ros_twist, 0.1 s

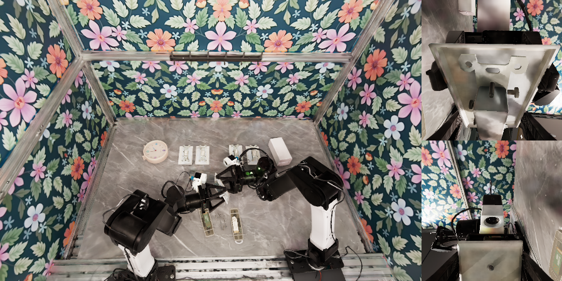R 283 19 149, -7 100 0, -8 0 -100, 67. L 227 12 154, 15 -99 -2, 11 -1 99, 66. Camera -108 106 923, 61 -8 -79, -11 -99 2

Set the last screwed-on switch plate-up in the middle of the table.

right_twist: {linear: {x: 0.000, y: 0.000, z: 0.000}, angular: {x: 0.00, y: 0.00, z: 0.00}}
right_gripper: {position: 0.026}
left_twist: {linear: {x: 0.000, y: 0.000, z: 0.000}, angular: {x: 0.00, y: 0.00, z: 0.00}}
left_gripper: {position: 0.031}
